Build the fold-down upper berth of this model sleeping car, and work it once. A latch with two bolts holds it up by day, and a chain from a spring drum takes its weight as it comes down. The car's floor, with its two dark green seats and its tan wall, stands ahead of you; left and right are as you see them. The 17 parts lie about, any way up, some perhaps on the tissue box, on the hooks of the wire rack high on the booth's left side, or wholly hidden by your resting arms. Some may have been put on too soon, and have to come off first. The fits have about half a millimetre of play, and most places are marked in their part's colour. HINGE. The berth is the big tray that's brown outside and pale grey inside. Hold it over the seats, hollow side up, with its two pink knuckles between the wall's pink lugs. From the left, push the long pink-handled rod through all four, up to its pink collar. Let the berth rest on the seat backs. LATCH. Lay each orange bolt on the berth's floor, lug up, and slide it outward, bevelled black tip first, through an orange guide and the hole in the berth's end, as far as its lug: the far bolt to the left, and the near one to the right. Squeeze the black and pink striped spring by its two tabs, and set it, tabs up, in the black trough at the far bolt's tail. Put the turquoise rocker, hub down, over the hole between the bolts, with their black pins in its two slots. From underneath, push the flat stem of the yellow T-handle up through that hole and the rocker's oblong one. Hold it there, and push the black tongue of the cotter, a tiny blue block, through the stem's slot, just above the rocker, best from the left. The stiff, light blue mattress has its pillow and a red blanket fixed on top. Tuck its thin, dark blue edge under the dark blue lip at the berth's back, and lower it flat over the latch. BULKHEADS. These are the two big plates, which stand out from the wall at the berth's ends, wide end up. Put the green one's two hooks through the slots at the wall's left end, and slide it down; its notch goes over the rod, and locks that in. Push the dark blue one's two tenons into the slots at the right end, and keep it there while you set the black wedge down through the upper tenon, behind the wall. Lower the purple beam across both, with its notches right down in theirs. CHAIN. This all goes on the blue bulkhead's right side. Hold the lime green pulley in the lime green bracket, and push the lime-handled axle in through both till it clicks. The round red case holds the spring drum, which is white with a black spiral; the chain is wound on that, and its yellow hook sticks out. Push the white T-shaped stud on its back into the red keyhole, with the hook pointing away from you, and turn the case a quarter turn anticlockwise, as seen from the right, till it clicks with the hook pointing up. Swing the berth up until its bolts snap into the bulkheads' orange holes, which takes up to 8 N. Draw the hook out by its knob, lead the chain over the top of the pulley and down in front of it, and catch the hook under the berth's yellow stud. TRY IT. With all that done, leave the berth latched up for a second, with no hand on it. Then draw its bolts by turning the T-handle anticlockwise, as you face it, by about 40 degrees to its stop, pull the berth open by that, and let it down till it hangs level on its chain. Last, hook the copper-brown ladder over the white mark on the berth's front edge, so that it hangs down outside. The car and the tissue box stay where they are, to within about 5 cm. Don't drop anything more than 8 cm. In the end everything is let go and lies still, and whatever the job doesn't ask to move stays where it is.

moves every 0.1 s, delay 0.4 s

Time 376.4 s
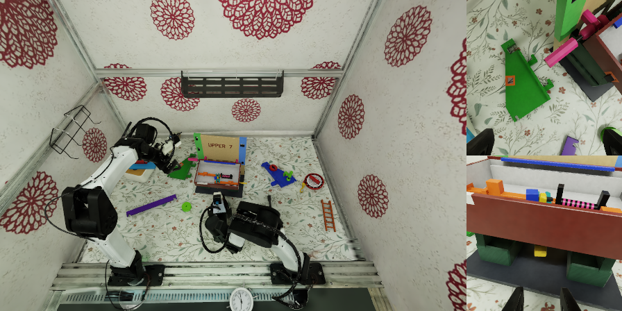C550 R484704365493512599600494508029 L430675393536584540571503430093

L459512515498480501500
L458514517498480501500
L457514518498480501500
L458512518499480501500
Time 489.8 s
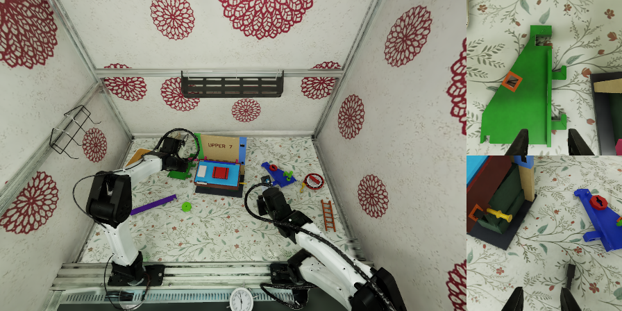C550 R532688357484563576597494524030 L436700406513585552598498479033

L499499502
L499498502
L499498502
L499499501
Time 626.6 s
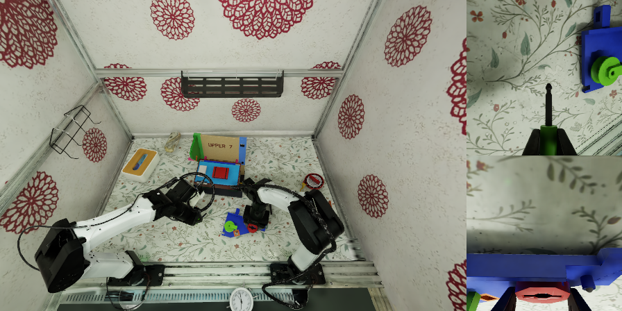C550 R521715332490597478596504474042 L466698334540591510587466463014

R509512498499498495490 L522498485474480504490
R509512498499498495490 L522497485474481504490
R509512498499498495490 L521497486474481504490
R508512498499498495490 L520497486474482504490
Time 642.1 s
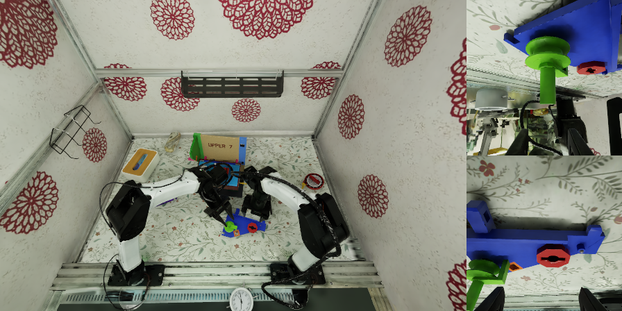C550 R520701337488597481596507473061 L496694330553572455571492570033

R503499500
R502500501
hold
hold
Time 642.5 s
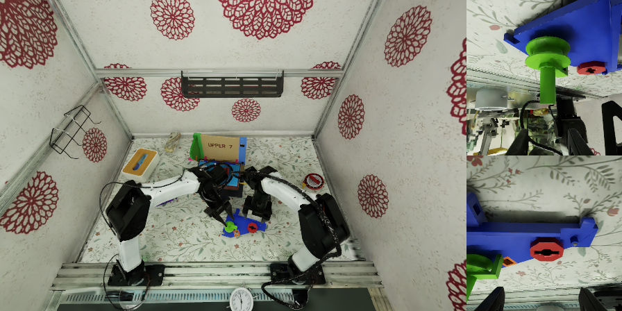C550 R522701335489597478596505473061 L496694330553572455571492570033

hold
hold
R510502512506496499480
R520505523511493498480
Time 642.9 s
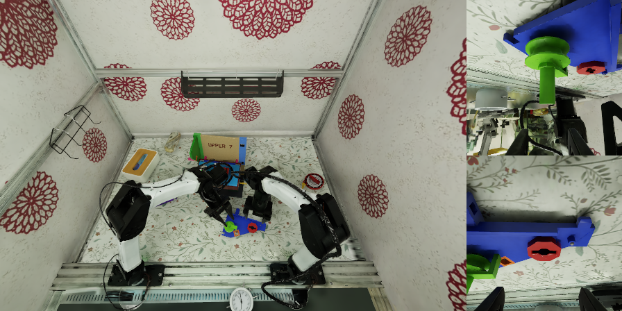C550 R522701335490597478596504474061 L496694330553572455571492570033

R520505523511493498489
R522508526514490497500
R524510529516488496500
R519509525514490497500
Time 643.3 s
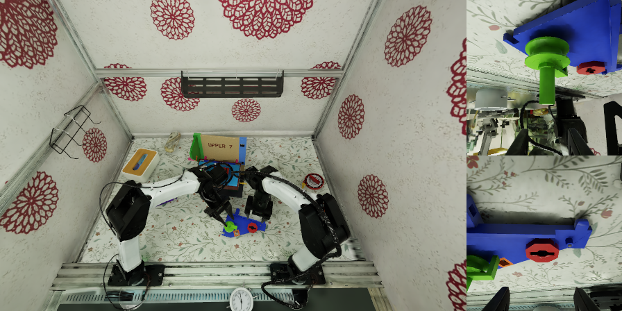C550 R524701337490597480597504475048 L496694330553572455571492570033

R520508528515490497500
R518508528514489497500
R519508528514490497500
R512506522511492498500
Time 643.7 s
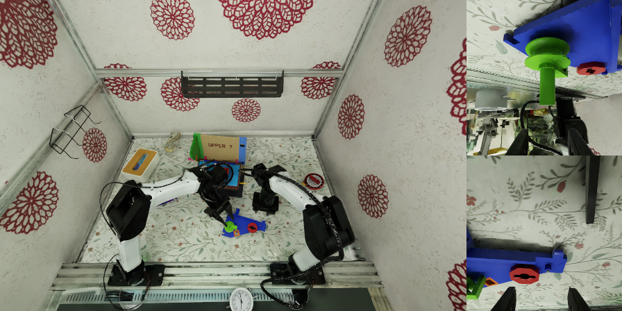C550 R531702344494599492598504482042 L496694330553572455571492570033

R509505520510492498500
R507505518509493499500
R508505517509494499500
R508505515508495499500
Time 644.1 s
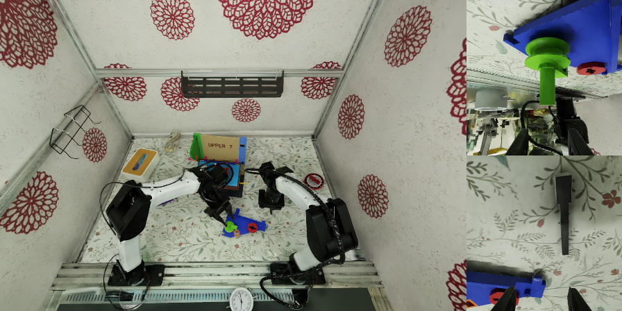C550 R538704351498600503599503490042 L496694330553572455571492570033

R506504514508496499500
R505504514507496499500
R504504513507496499500
R504503513507497500500
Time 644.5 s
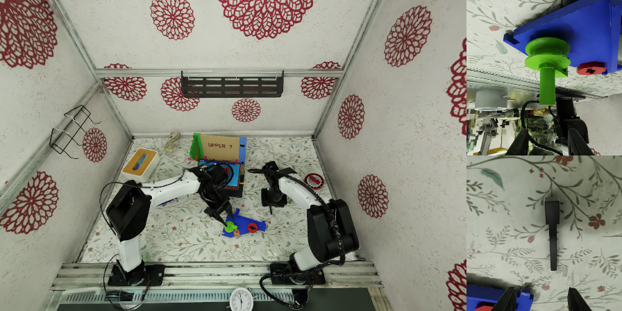C550 R541705354499600509600501496042 L496694330553572455571492570033

R504503511506497500500
R502502509505498500500
R500502507504499500500
R498502505
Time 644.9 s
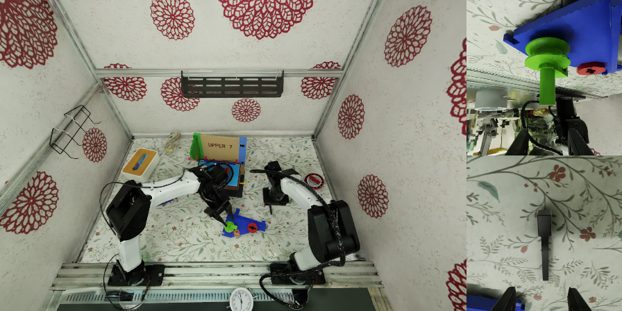C550 R544705357500599514600500500042 L496694330553572455571492570033

R498503504
R498503504
R498503504
R498502504
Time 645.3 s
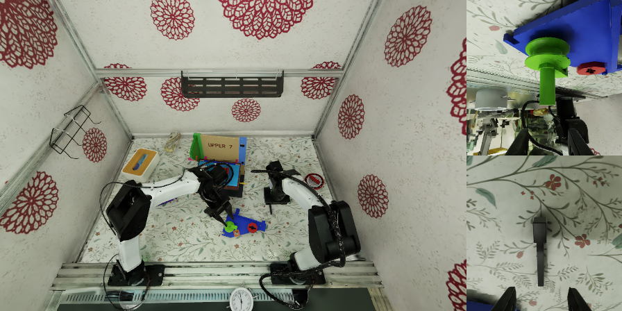C550 R545705358500599516600500501042 L496694330553572455571492570033

R498500503
R498500502
hold
hold
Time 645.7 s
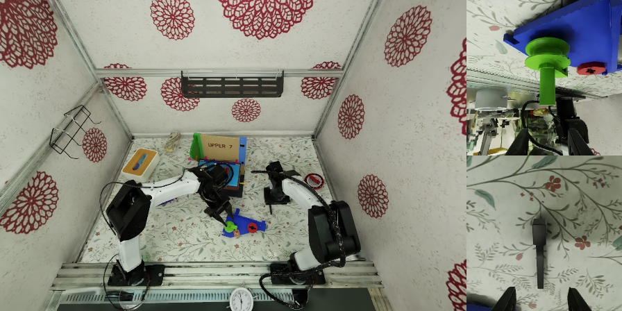C550 R545706359500599517600500501042 L496694330553572455571492570033

hold
hold
R499511500499499500500
R499519500498498500500
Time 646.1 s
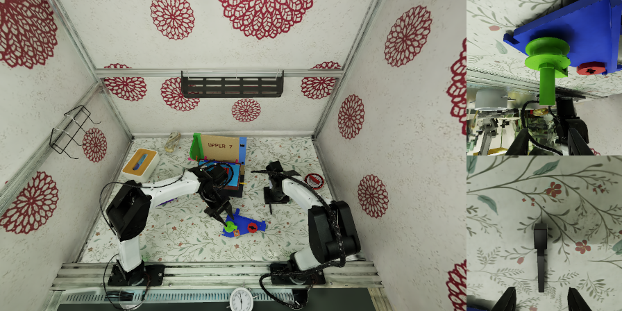C550 R544706360500598519600500501042 L496694330553572455571492570033

R498523501498498499500
R498523503498498499500
R497519505
R497516505
R497514504
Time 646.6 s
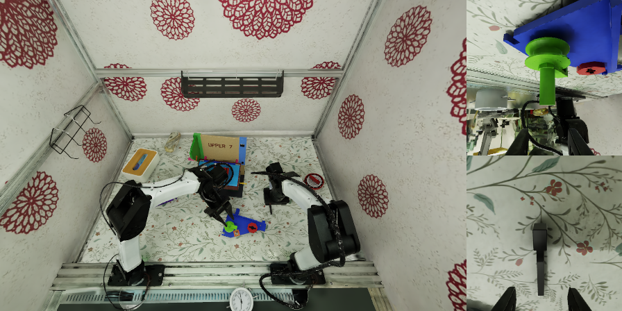C550 R545708359500598518600500501042 L496694330553572455571492570033

R498513503
R498513502
R498514502
R498514502
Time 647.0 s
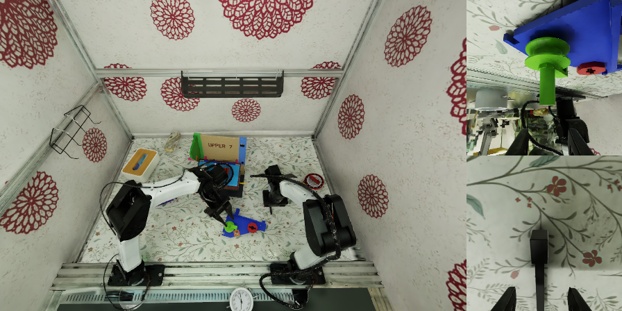C550 R544713360500598518600500501042 L496694330553572455571492570033

R499511501
R499508500
R499505500
R499505499498498500500
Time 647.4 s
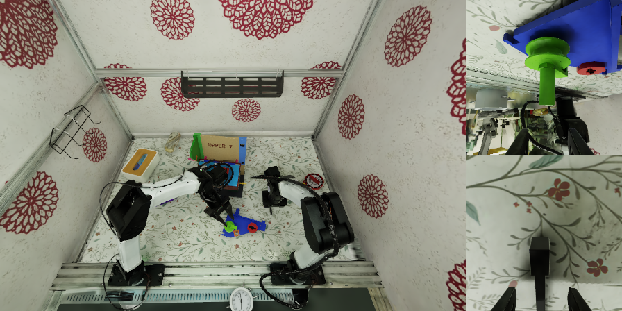C550 R544716361500598518600500501042 L496694330553572455571492570033

R499505499498498499500
R499505499498498499500
R499504499
R499502500
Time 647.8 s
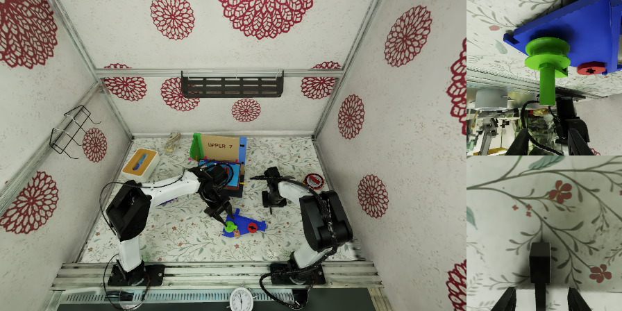C550 R544717361500598519600500502042 L496694330553572455571492570033

hold
hold
hold
R499499501500500500460
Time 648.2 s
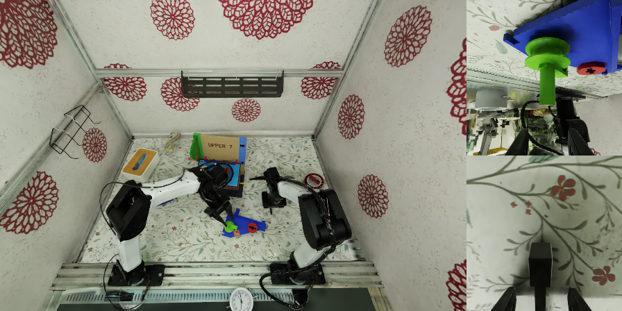C550 R544719361500599517600499503042 L496694330553572455571492570033

R500499501500500500460
R500499501500500500480
R500499501500500501494
R499499501500500501495
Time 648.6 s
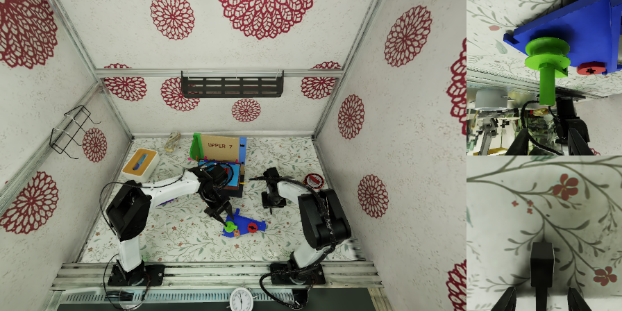C550 R544719361500599516600499503031 L496694330553572455571492570033

R499499501500500501495
R499499501
hold
hold
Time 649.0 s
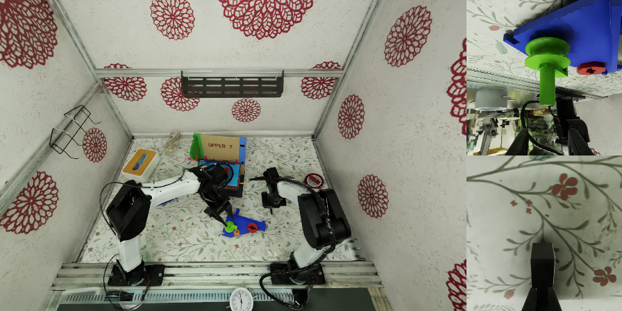C550 R544719361501599516600499504006 L496694330553572455571492570033

hold
hold
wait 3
R501488500
R501477500
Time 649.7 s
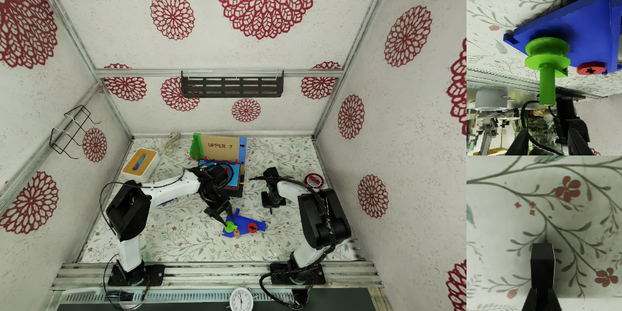C550 R544719361500599517600499504006 L496694330553572455571492570033

R500468499
R500462497
R501471495
R502484493
R502494492
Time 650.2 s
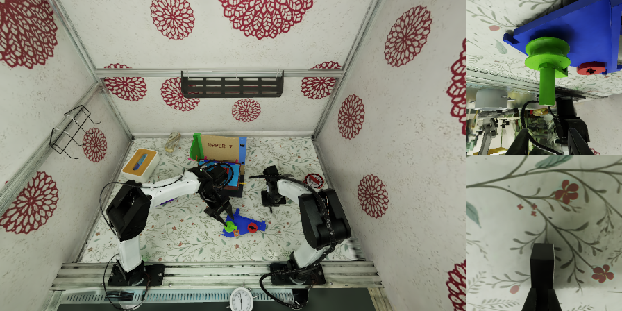C550 R543716362500599516600499504006 L496694330553572455571492570033

R502497493499500500493
R501497496500500500493
R501497498501500500493
R501497498
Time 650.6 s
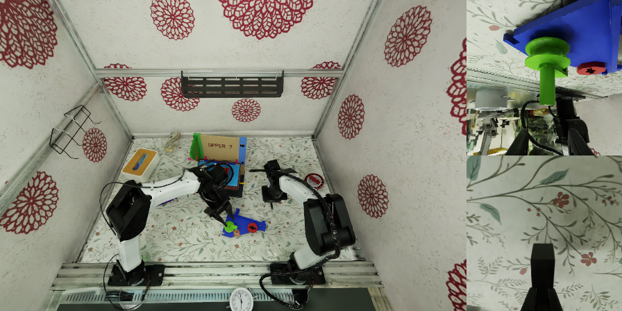C550 R543708362500599517600499504007 L496694330553572455571492570033

R501497499
R501499498
R501502498
R501503498
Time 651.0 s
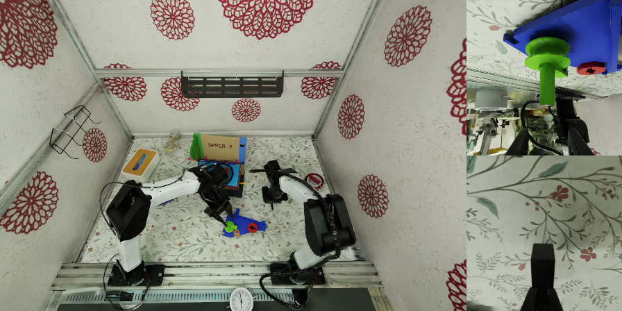C550 R543708361500599516600499504008 L496694330553572455571492570033

R501502498
R500502499
hold
hold
